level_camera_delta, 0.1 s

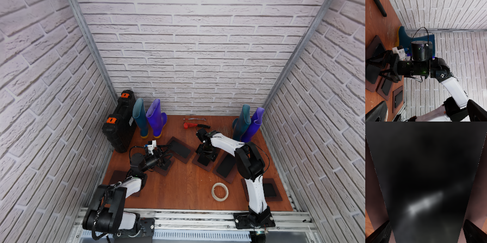R 161 915 454, -1 100 1, 86 1 -52, 85. L -63 725 395, 84 -1 54, -1 -100 0, 93. Camera 936, 1 77 64, 100 -1 0

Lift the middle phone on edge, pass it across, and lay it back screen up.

R501495498499500500509 L500500500500500500501
